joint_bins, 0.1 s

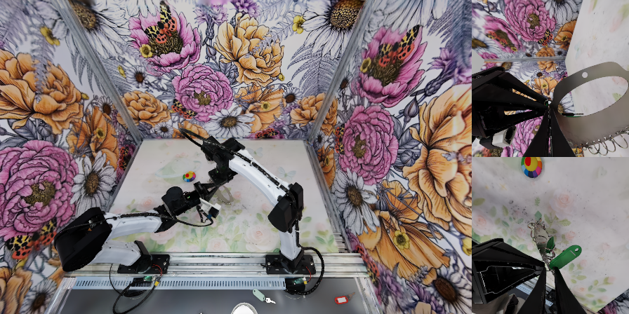R joints 46 109 116 -85 0 10, 270 -18 221, 16 15 -98, 59 -80 -3, 13. L joints -45 78 24 52 9 91, 260 3 205, 59 -81 -4, -1 4 -100, 2. Camera -149 -83 875, 65 1 -76, 0 -100 0

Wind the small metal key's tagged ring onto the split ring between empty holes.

128 128 129 128 128 128 46 128 127 128 126 127 128 0
